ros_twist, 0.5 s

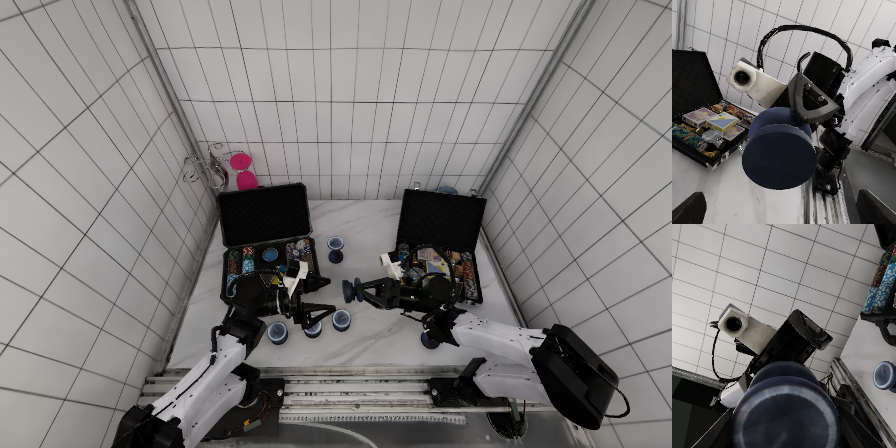R 188 0 259, 14 99 9, 33 4 -94, 61. L 175 82 261, 15 -99 1, -93 -14 34, 92. Camera -122 66 892, 64 -1 -77, -1 -100 0

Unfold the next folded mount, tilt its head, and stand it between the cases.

right_twist: {linear: {x: 0.001, y: 0.001, z: -0.001}, angular: {x: -0.01, y: 0.00, z: 0.00}}
right_gripper: {position: 0.020}
left_twist: {linear: {x: 0.012, y: -0.076, z: -0.001}, angular: {x: 0.01, y: 0.01, z: 0.00}}
left_gripper: {position: 0.092}
